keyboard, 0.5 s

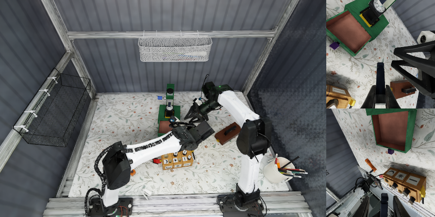R 129 692 489, -71 69 -15, 71 68 -20, 35. L 118 686 420, 8 68 73, 67 -58 46, 12. Camera 880, -1 77 63, 100 1 0

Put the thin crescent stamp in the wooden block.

R> d1 w2 L> a24 f7 s27 k16 e2 l2 x12
